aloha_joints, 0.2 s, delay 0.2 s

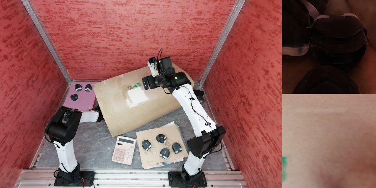R joints 25 101 116 -57 -1 0, 426 -109 337, 68 31 -66, 41 -91 0, 90. L joints -18 112 56 0 49 46, 342 55 34, 10 -82 -56, -99 -15 5, 65. Camera -122 -45 878, 64 -1 -77, 0 -100 1
[-0.321, 1.953, 0.970, -0.007, 0.850, 0.798, 0.72, 0.429, 1.756, 2.025, -0.989, -0.010, 0.003, 0.99]

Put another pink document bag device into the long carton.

[0.025, 1.657, 0.772, -0.033, 0.817, 0.701, 0.75, 0.429, 1.756, 2.025, -0.989, -0.010, 0.003, 0.99]
